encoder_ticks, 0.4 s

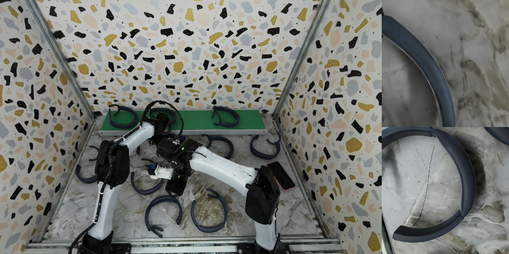R joints 56 109 100 -73 -14 -20, 191 38 151, -11 24 -96, 96 -22 -16, 54. L joints -23 134 113 -65 19 60, 417 78 54, -3 -34 -94, -99 -11 8, 6. Camera -144 -25 876, 68 0 -74, -1 -100 0
2686,3293,3188,1217,1885,1817,54,1790,3567,3339,1306,2264,2729,6

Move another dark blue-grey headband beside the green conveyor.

2683,3312,3201,1207,1893,1818,54,1789,3570,3344,1297,2276,2733,0
